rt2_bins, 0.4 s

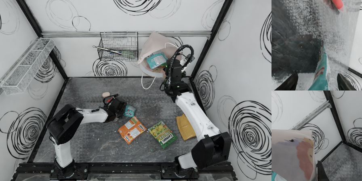R 449 -292 403, 90 -40 -15, -42 -76 -49, 4. L 388 26 53, 66 -24 -71, 66 -25 71, 68. Camera -128 -61 879, 64 0 -77, -1 -100 0

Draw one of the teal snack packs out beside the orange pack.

0 128 128 128 128 128 128 251 94 142 133 128 128 129 67
